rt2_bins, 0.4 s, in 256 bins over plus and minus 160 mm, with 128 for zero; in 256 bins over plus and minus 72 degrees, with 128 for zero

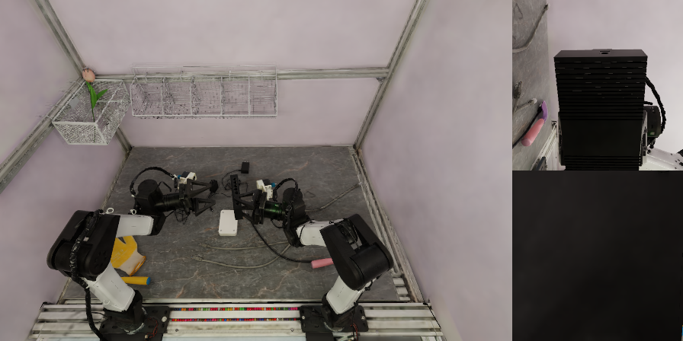R 300 -13 194, 22 98 -1, -3 -1 -100, 66. L 338 91 192, 22 -98 -1, 2 0 100, 91. Camera -121 -73 878, 64 0 -77, 0 -100 -1

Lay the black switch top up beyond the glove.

0 128 128 128 128 128 128 186 138 94 130 128 129 127 0
